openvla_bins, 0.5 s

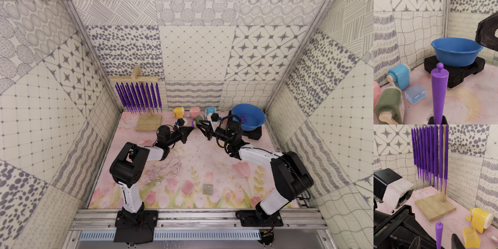R 71 -3 807, -84 -41 34, 54 -66 53, 28. L 29 23 880, 82 -42 38, 57 62 -54, 4. Camera 881, 0 -63 -77

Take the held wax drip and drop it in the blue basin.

128 129 128 128 128 128 77 128 128 128 128 128 128 0
